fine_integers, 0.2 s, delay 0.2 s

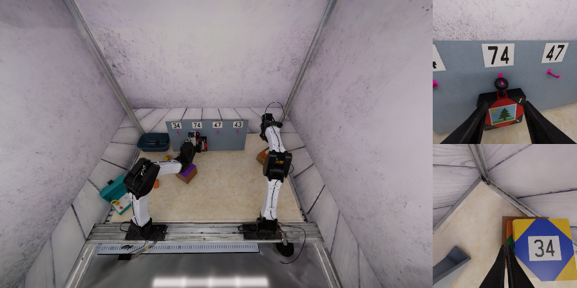R 521 -440 170, 33 -44 -84, -79 -61 1, 0. L 512 68 192, 98 -17 -14, -16 -99 3, 55. Camera -142 -67 893, 66 0 -75, 0 -100 0
52081,-43981,16996,25007,-12311,7359,0,51190,6849,19181,22727,-1562,19655,5462

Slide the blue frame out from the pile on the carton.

52096,-43713,14013,25035,-12217,7561,40,51191,6849,19186,22726,-1562,19655,5464
